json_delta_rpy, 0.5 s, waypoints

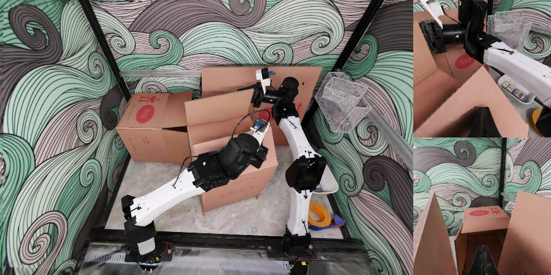R 512 -110 455, 20 98 9, 98 -20 -3, 0. L 254 -141 439, 71 -65 -28, -68 -74 0, 0. Camera -110 38 911, 64 0 -77, -2 -100 -2

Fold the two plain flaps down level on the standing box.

{"right": {"position": {"x": -0.7, "y": -1.7, "z": 9.1}, "rotation": {"roll": 0.4, "pitch": -1.5, "yaw": -1.0}}, "left": {"position": {"x": 11.0, "y": 5.0, "z": -53.8}, "rotation": {"roll": 6.3, "pitch": 6.3, "yaw": -3.6}}}
